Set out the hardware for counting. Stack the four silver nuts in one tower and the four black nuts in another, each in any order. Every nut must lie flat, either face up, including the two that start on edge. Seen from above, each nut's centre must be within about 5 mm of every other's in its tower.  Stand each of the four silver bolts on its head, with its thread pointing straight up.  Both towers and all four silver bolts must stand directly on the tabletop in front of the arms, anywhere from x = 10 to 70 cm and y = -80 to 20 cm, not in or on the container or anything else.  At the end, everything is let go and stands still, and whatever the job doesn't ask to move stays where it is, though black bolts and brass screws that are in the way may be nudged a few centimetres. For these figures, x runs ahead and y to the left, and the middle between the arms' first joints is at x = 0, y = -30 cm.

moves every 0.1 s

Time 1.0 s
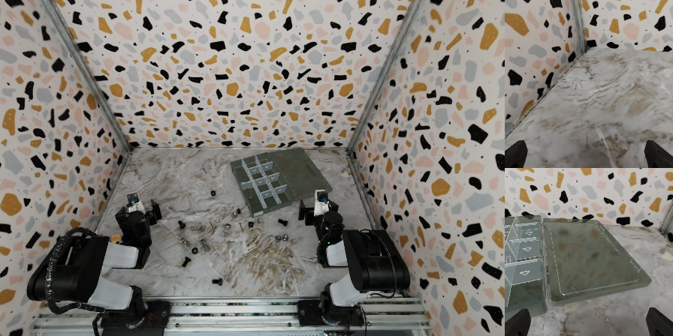C550 R563697375497523597600495504095 L395697371459525588591512540095

R502498495497497499500 L509498500495496495500
R504495490494495499500 L519496500490493489500
R506492486492492498500 L525491501487489485500
R506494484490491497500 L524493498484486483500
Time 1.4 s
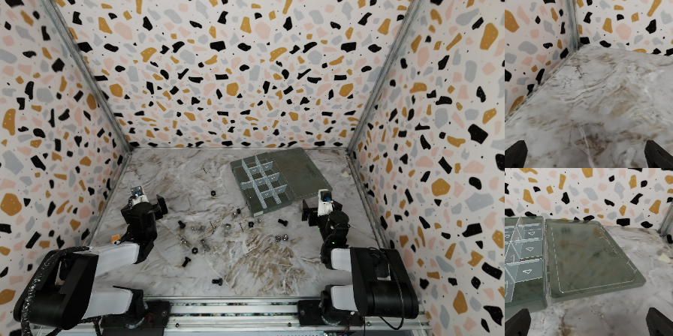C550 R565693372494525597600494507095 L403692374460533586591504541095

R503501484486489497490 L520507490478484483494
R500503484484488497490 L518514484475483483494
R500502484485487498485 L518512482475483483485
R500502483485487498490 L518510482476482484488
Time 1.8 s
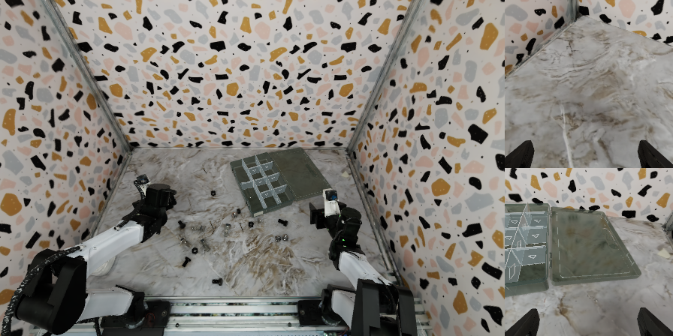C550 R568691368488535593598492516078 L412690375460555573586495551082

R500502482485487498482 L519510481476483484482
R499499481485487498487 L520508480476483485488
R499496480486486498481 L521505480477484484482
R499496480487486499487 L523503480477485483488
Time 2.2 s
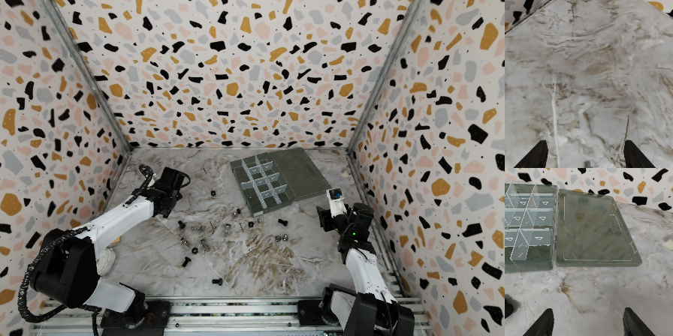C550 R571690364481547586596492525054 L420689375462574556577491564059

R498497479487486499480 L524503479477485483483
R497496478487486499487 L526502479476486483488
R497494477487486499480 L527502478476486483482
R498494477488486500487 L528501478476487483488
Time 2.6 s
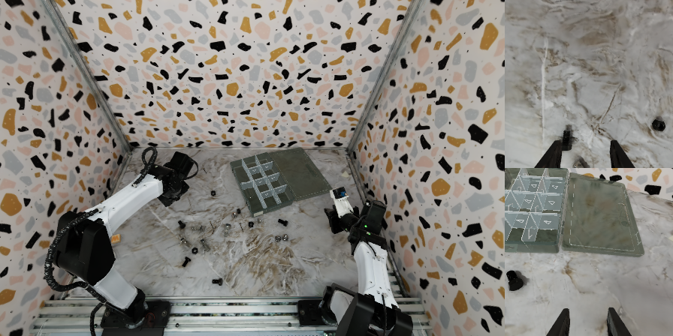C550 R573687359475556579593493535029 L429688376472588538566490574037

R495499481490489501493 L518502477481490489494
R494500482490490502500 L517501477482491490500
R494499483491490502500 L516501478482492491500
R497494485492491502500 L517498483483492490500
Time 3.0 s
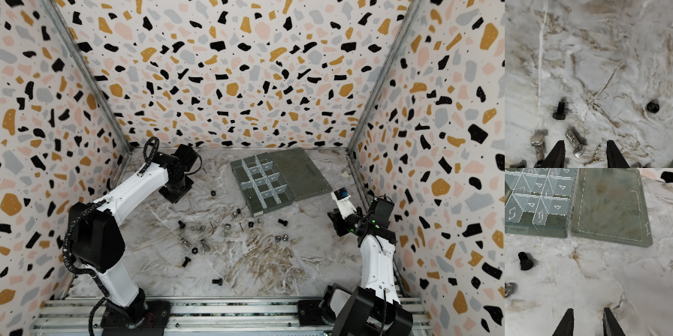C550 R574687355470564571590495542025 L435687374481595524558492581034

R496495488495493502500 L512500484486494493500
R494496488495493502500 L509500482487495495500
R494496489495494503500 L507500483488495496500
R497494491496495503500 L508499486489495496500
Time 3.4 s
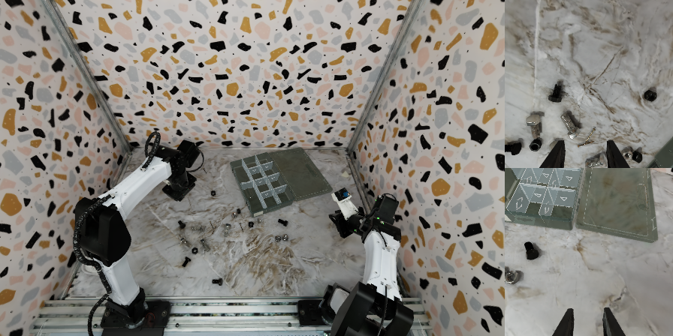C550 R574686353468567567588496547025 L439686373487598516554493584034

R497493491496495503500 L508499487489495496500
R496494491496495503500 L508499486488496496500
R496494491496495503500 L507499486488496496500
R495494492497496503500 L504499486490496497500
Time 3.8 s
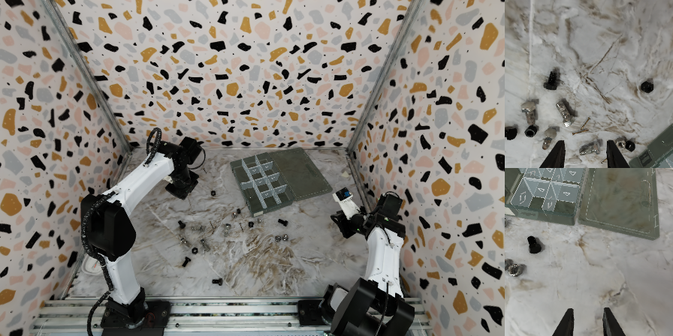C550 R575686352467570564587496549025 L443686373493599511551494586034

R495495493498497504500 L501500486491497499500
R494496495498497504500 L499500487492498500500
R495495496499498504500 L498501488493499501500
R495494497499498504500 L497501489494499502500
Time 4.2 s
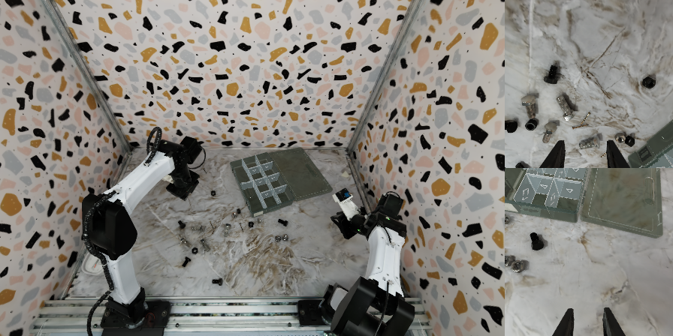C550 R575686351466570562586497551025 L444686372494599509550495586034

R495494498500498504500 L497501489494499502500
R496495498500499504500 L497501491495499502500
R497498498 L497500493497499501500
R498499499 L498500496
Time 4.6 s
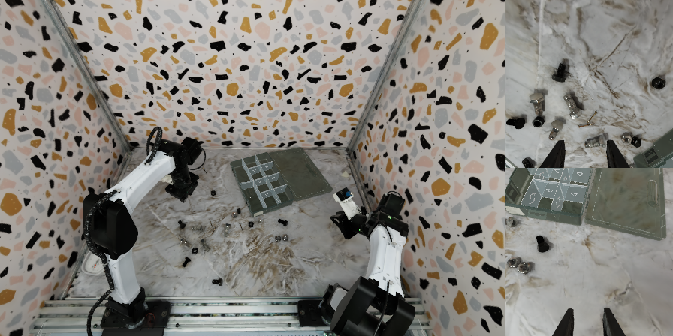C550 R574684350463569562586500551025 L443686370493600505549499587034

L499500498
hold
hold
hold
R506504499500502499500 L501510495498495495500
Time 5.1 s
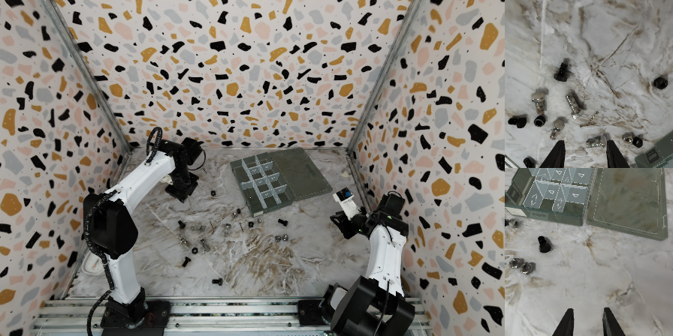C550 R574684350462569562586501552025 L443686370493600504549500587034

R511509498500505499500 L502520490497491490500
R516513497500506499500 L503528486496487486500
R516517496500507499500 L504526488498484483500
R516519495499507500500 L507522493501483481500
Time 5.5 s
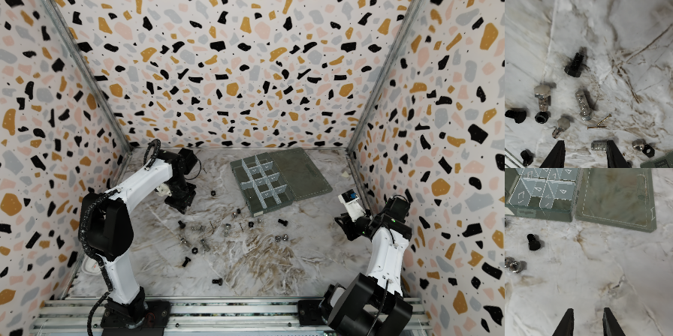C550 R578686349467569564589500546025 L442696364501600494539505592034

R515520495499507500500 L509521494502483480500
R515518496500506500500 L510521495502484480500
R513517497500505499500 L510518498502486482500
R510515497500504499500 L510513501503489484500
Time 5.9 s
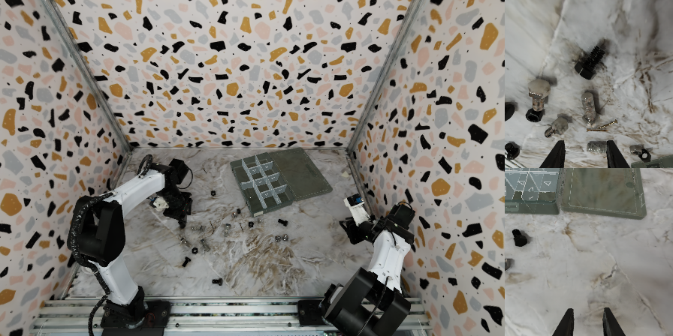C550 R583690348471569566592501539025 L442705359517598492524504597034

R506512498 L509505504504492488500
R505512498500503499500 L508503503504494490500
R504512498 L507502502503494491500
R504512497499503500500 L505504499502494492500
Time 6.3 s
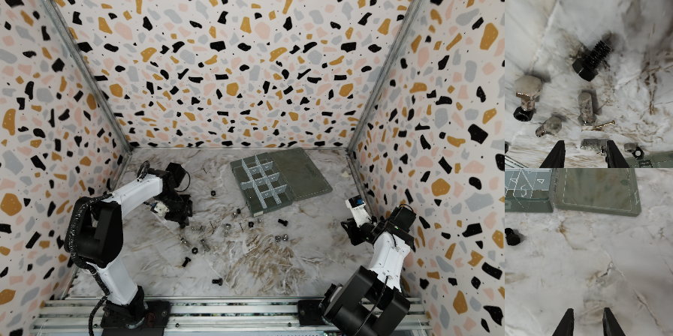C550 R585691348474569567593500537025 L443708359527596494516502599034

R505511497499503500500 L504504499502494492500
R505511497499503500500 L504503499502495493500
R504512497499503500500 L504503500502495493500
R503512496 L504502500502496493500
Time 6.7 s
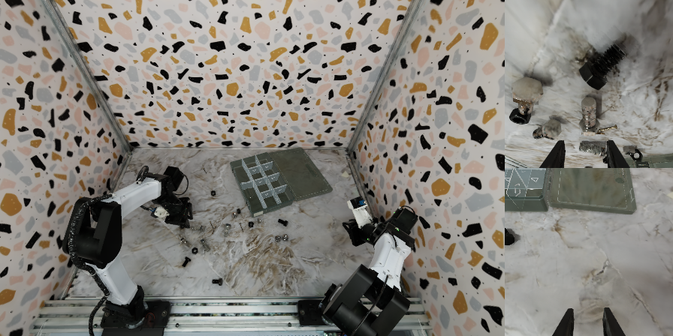C550 R587692348475569568594499535025 L444711358531595494512503599034

R502511497 L504500500502497494500
R501509497 L503497501503498495500
R500509498 L503496502503499496500
R499509497 L502495501503499497500
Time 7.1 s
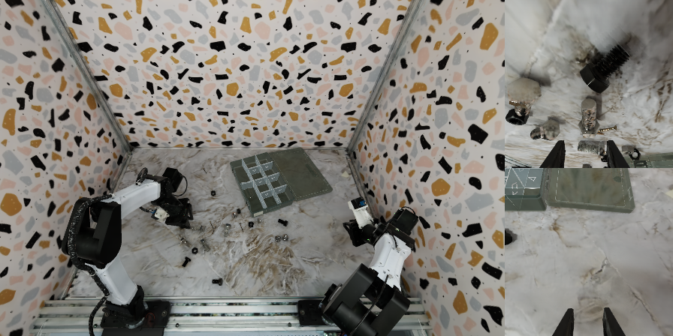C550 R587692348476569569594499534025 L444712358533594494510502599034

R499509497 L502496501502499497500
R499509497 L502496500502499497500
R500507498 L501497500
R501503499 L501498500
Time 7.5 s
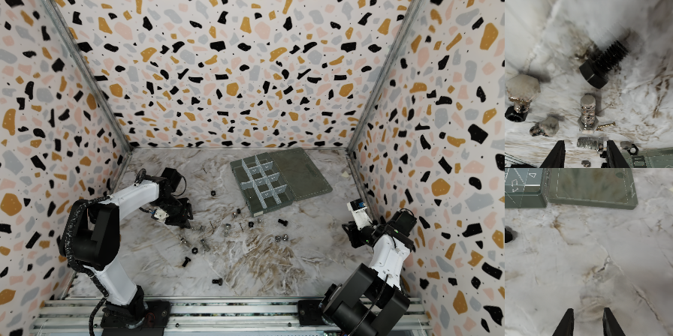C550 R587694347475569568594500534025 L444711358535593496509501600034

R501502500
hold
hold
hold
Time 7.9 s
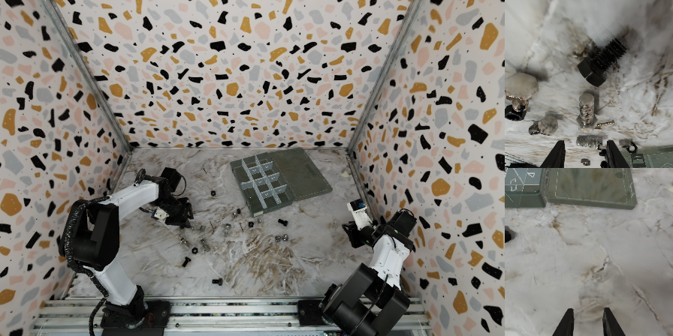C550 R587694347476569568594499534025 L444711358536593497509500600034

hold
L502509499
L505517499500501501500
L506521499
L506521502
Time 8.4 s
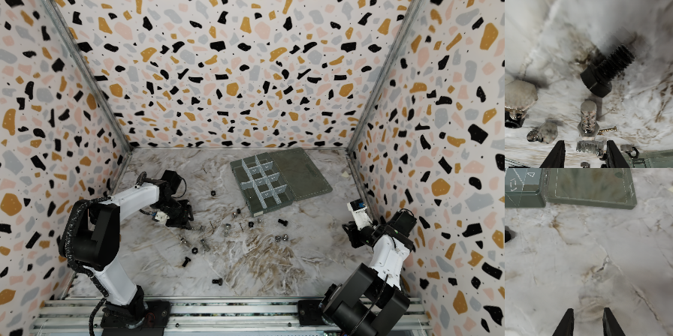C550 R587694347476569568594499534025 L445714358536593498509499600034

L507520502499502501500
L506519501
L505518500
L504517499
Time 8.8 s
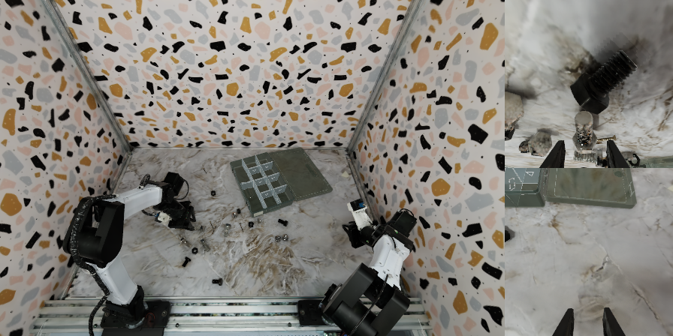C550 R587695347476569568594499534025 L446717358537593498509499600034

L504517498
L505517498
L505516498498502501500
L504514498498502502500
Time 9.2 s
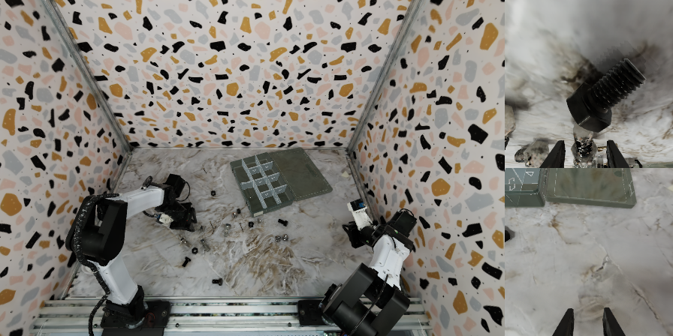C550 R587695347476569568594499533025 L446720358537593498509499600034

L503511498
L502509497
L502509497498501502500
L501509496498501502500
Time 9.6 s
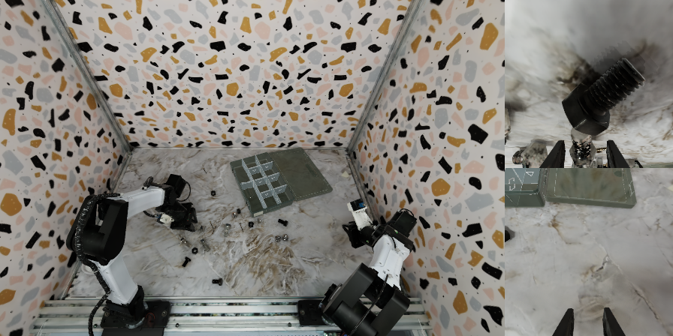C550 R587695347476569568594499533025 L447720359537593498509498600034

L501509496498501502500
L500508497
L499505499
L499503500
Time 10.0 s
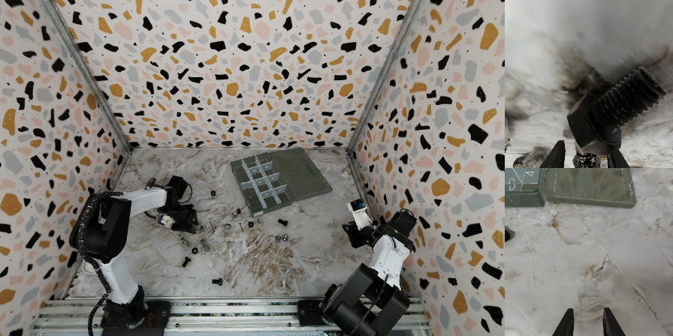C550 R587695347476569568594499533025 L447722358536593496510500599034

hold
hold
hold
hold
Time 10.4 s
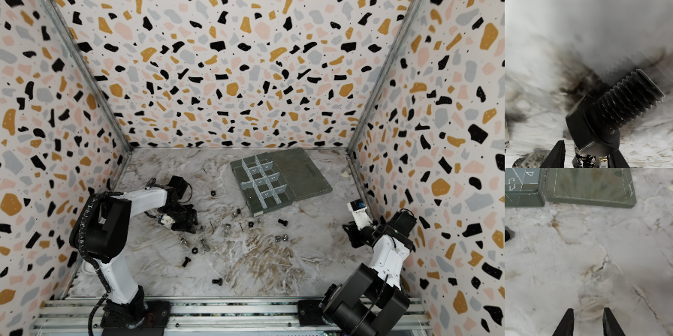C550 R587695347476569568594499533025 L447722358535594496510500599034

L500500500500500500466
L500500500500500500466
L500500500500500499487
L500500500500500499486
L500500500500500499486
L500492500502503506490
L499484500505504512490
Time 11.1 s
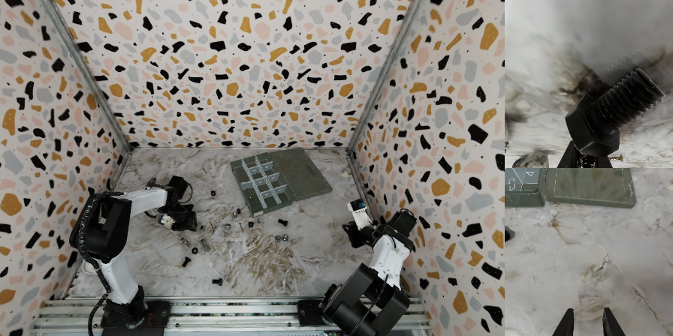C550 R587695347476569568594499533025 L447722358533594496511500599015

L498480501509506519490
L496476502511507522490
L492474508513506524490
L490472515515506524490
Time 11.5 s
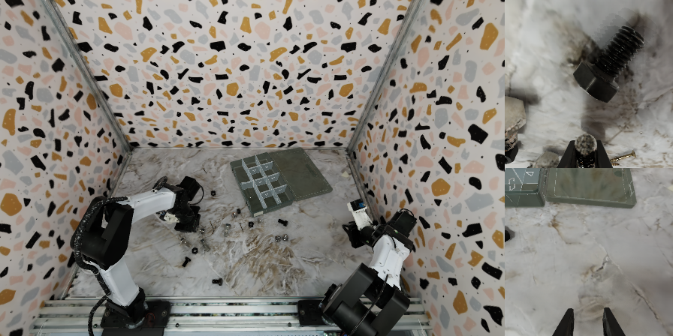C550 R587695347476569568594499533025 L448719356513599501522496598015

L489472518516506525490
L488473519516506525490
L488473520516506526490
L487473521517506526490
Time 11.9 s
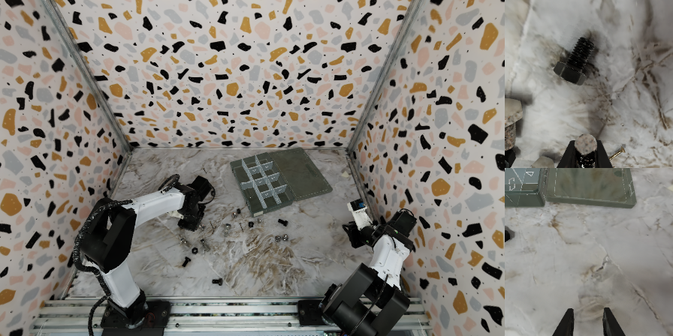C550 R587695347476569568594499533025 L448715359491599513532490594015

L487475521517506527490
L486478521516506527490
L485480522515506528490
L485480524516506528490
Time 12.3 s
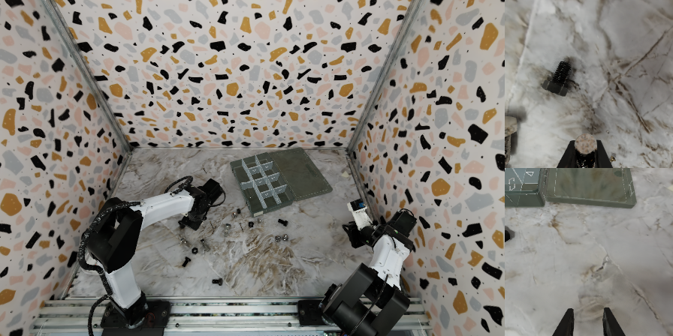C550 R587695347476569568594499533025 L446712363470592527542488590015

L485479524516507528490
L486477524517507529490
L488476526517508529490
L489474527518509529490
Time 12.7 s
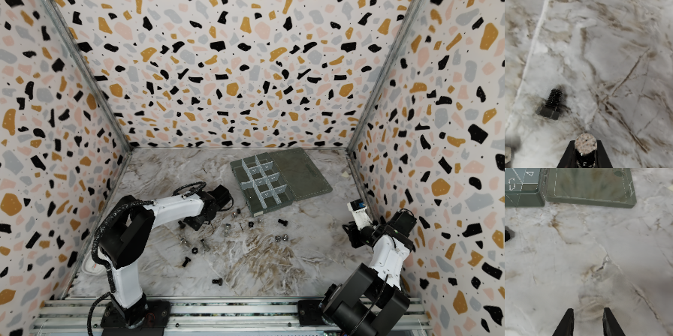C550 R587695347476569568594499533025 L444711366454581537550489586015

L490474527517509527490
L491473525517508525490
L492475522515507523490
L492477520514506522490
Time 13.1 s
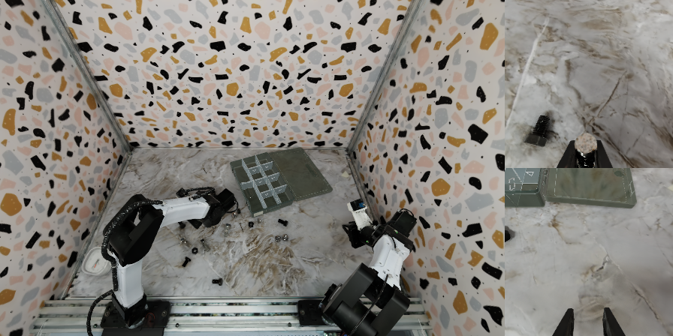C550 R587695347476569568594499533025 L443708371442564551559491580015

L492478518513506522490
L492479516513506522490
L493481513510505519490
L495482510508504514490
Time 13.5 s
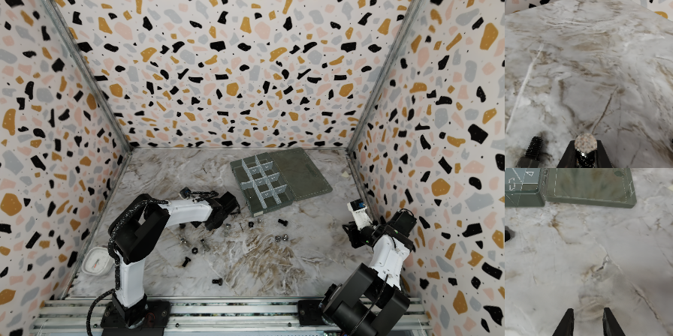C550 R587695347476569568594499533025 L441707374437552557564493576015

L496483508507502511490
L496484506506501509490
L496485505505501508490
L497486504504501507490
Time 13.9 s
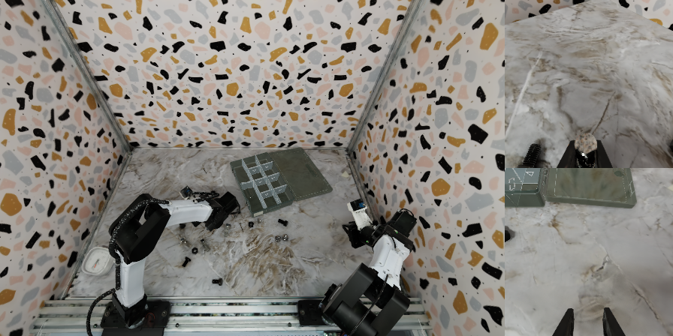C550 R587695347476569568594499533025 L441706375436548560565494575015

L498488504504501506490
L498490503504501504490
L499492502503500503490
L499495501
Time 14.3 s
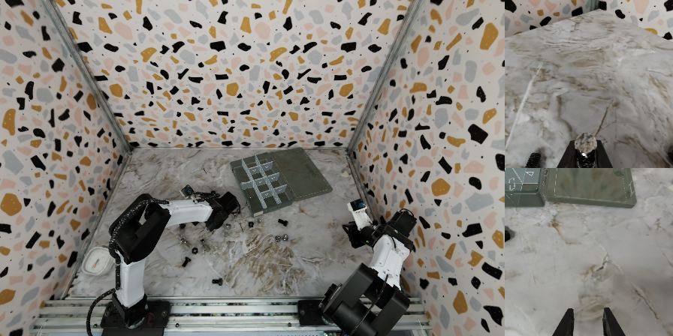C550 R587695347476569568594499533025 L441704376434543562566495575015

L500498500
hold
hold
hold
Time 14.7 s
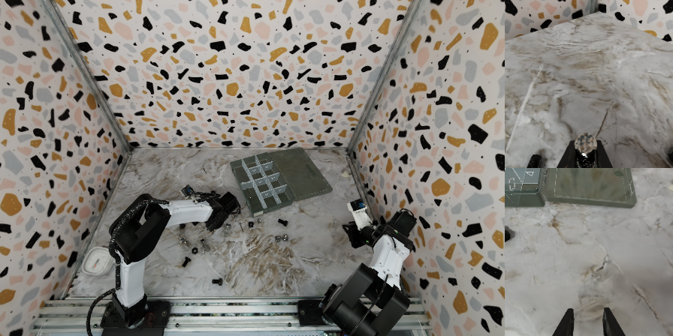C550 R587695347476569568594499533025 L440703376434542562567496575015

hold
hold
hold
hold
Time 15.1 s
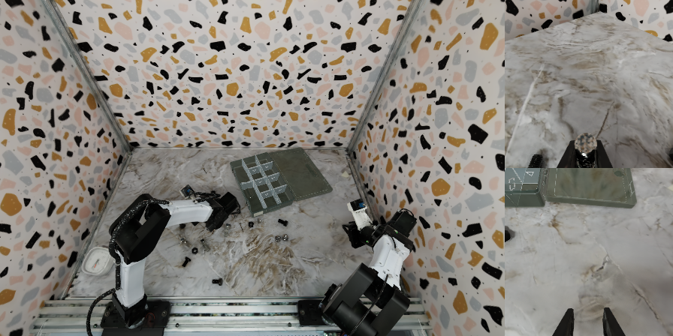C550 R587695347476569568594499533025 L440703376433542562566495575015

L498506512502501503490
L494512521504502507490
L492516527505503509490
L490514521503502508490
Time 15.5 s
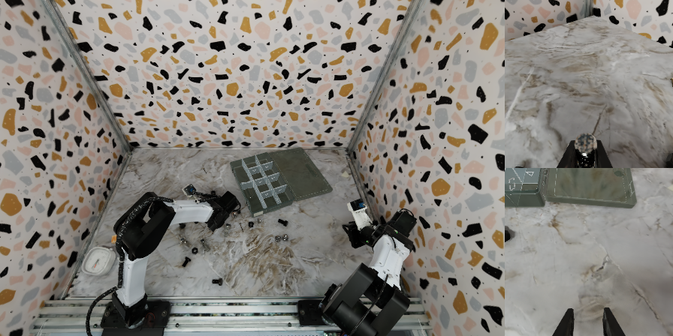C550 R587695347476569568594499533025 L440706381433538564568497573015

L491513516503502508490
L494511513504502507490
L494513511504501506490
L493513509503500505490
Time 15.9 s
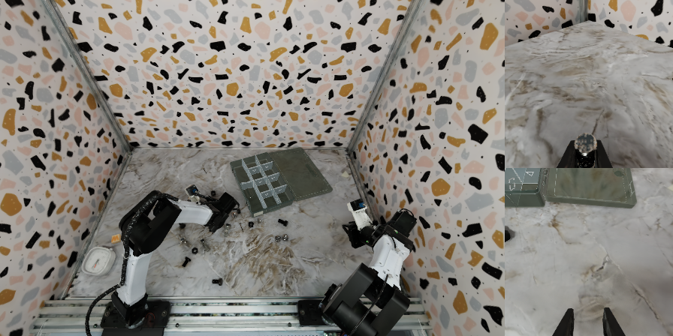C550 R587695347476569568594499533025 L440710384433532567570499571015

L493510508503500504490
L492509506503500504490
L492509506502500504490
L492510506502499504490
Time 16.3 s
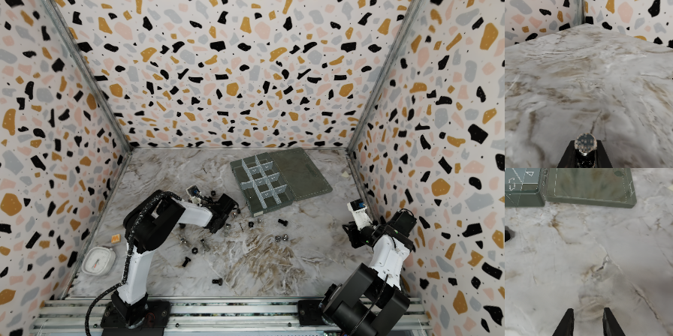C550 R587695347476569568594499533025 L439713386433529568571500570015

L492509505502499503490
L493506503502499502490
L493503501
L493502501
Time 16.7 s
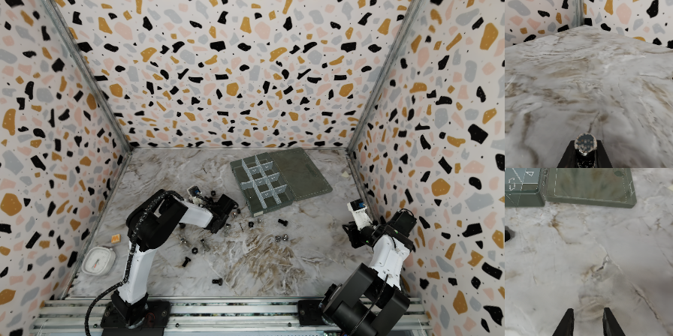C550 R587695347476569568594499533025 L439714387433527569572500570015

L492503500
L492504499
L493503499
L497502500
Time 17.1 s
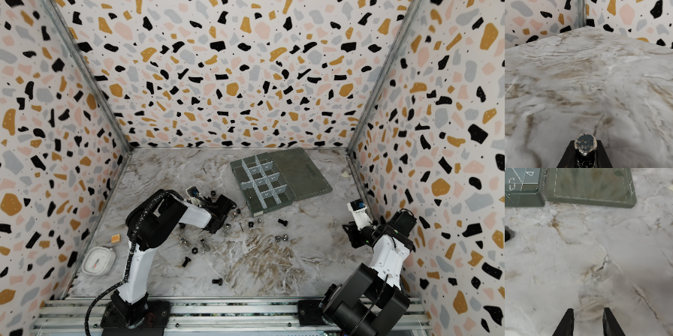C550 R587695347476569568594499533025 L438714387432526568571500571015

hold
hold
hold
hold
L500500500499500500519
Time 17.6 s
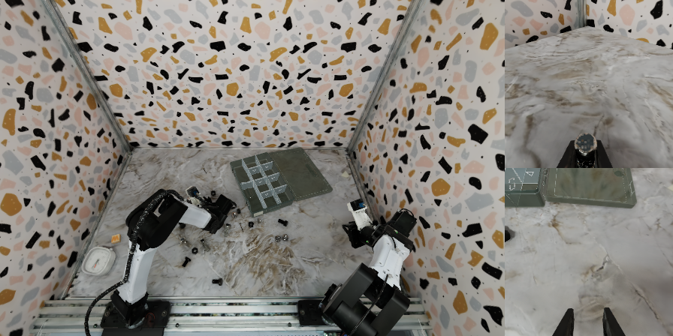C550 R587695347476569568594499533025 L438714387432526568571500571016

L500500500499500500519
L500500500499500500516
hold
hold
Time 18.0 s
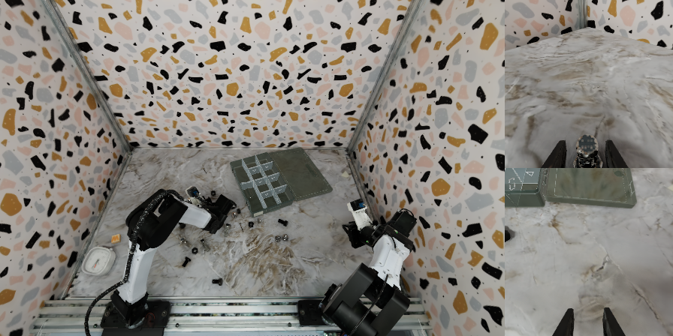C550 R587695347476569568594499533025 L437714387431525568571501571032

hold
L505481496
L510461492
L519458484498508498500
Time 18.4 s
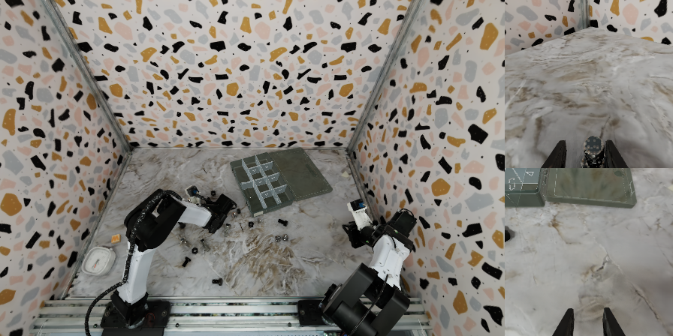C550 R587695347476569568594499533025 L437711386431526567570504571032

L528461477497515496500
L532478470493520495500
L534495469489523496500
L535502471487524495500
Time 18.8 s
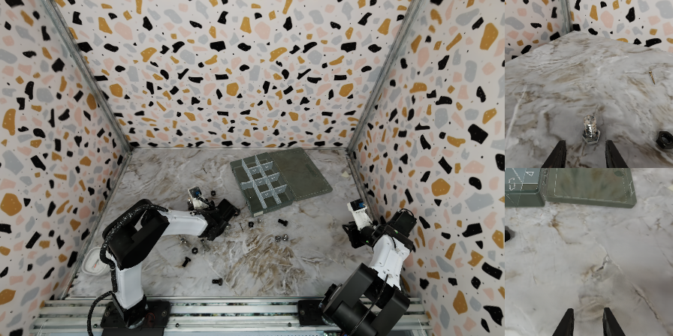C550 R587695347476569568594499533025 L445703376444531577581506558032

L537502472488525494500
L539500472488526493500
L540500472488526492500
L540501471488526492500
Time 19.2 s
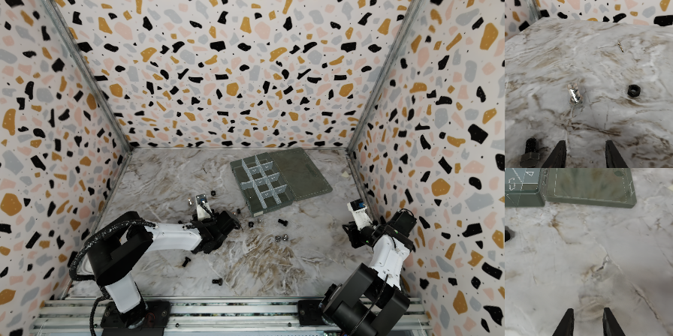C550 R587695347476569568594499533025 L455702367463542583593509536032

L540502470488526493500
L540503468488526493500
L539503468488526493500
L529502476490520495500
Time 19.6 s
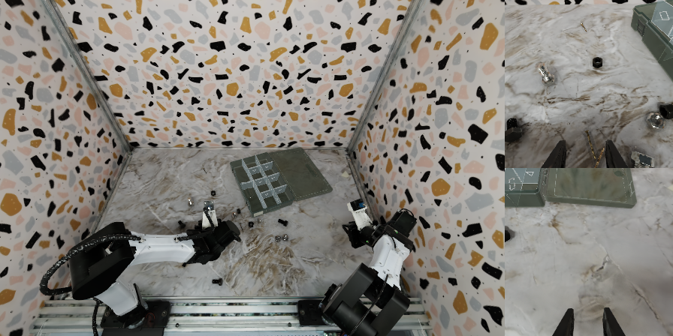C550 R587695347476569568594499533025 L465702358485551584599507514032

L526504478490519496500
L525505478491518496500
L525505476491518496500
L521503481493514496500
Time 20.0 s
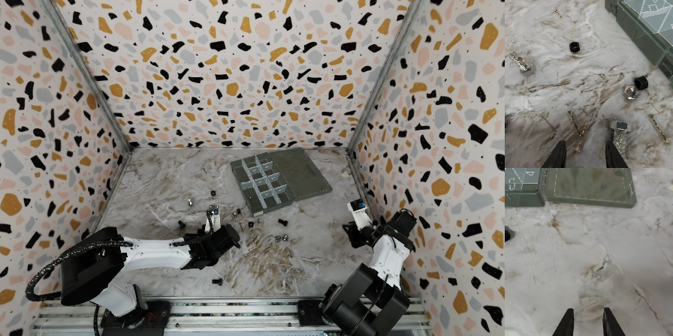C550 R587695347476569568594499533025 L470704353497558582600506499032

L518504485494513495500
L515506487495512496500
L515506487495512495500
L518503488496511494500
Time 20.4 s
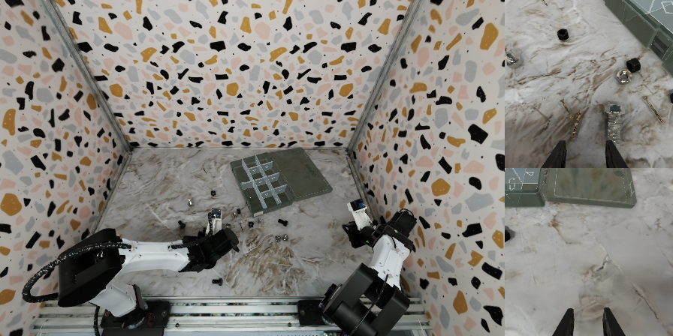C550 R587695347476569568594499533025 L471707350502562578599508492032

L519501490497511493500
L519501490497511492500
L518501490497510492500
L518499492498509492500
